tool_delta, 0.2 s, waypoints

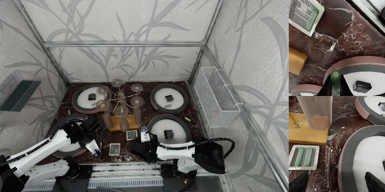R 18 825 324, -7 62 78, 98 -9 16, 95. L -297 797 283, 1 99 17, -79 11 -61, 13. Camera 904, 1 78 63, 100 -1 0

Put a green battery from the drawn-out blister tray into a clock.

R501438484501518505500 L405573516486510399487
